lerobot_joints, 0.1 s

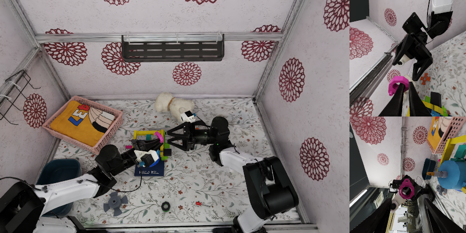R joints 16 91 45 52 -74 91, 295 -46 270, -2 100 2, 8 2 -100, 62. L joints -40 79 31 50 19 49, 278 2 262, 52 -86 4, -53 -36 -77, 9. Camera -136 -55 900, 65 -1 -76, -2 -100 0
{"right_j1.pos": 16.3, "right_j2.pos": 91.5, "right_j3.pos": 44.8, "right_j4.pos": 52.0, "right_j5.pos": -74.3, "right_j6.pos": 91.0, "right_grip.pos": 70, "left_j1.pos": -39.8, "left_j2.pos": 78.6, "left_j3.pos": 30.9, "left_j4.pos": 49.7, "left_j5.pos": 18.8, "left_j6.pos": 48.8, "left_grip.pos": 10}

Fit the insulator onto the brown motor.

{"right_j1.pos": 18.9, "right_j2.pos": 90.8, "right_j3.pos": 46.4, "right_j4.pos": 46.9, "right_j5.pos": -71.0, "right_j6.pos": 87.8, "right_grip.pos": 71, "left_j1.pos": -39.8, "left_j2.pos": 78.6, "left_j3.pos": 30.9, "left_j4.pos": 49.6, "left_j5.pos": 18.8, "left_j6.pos": 48.8, "left_grip.pos": 0}
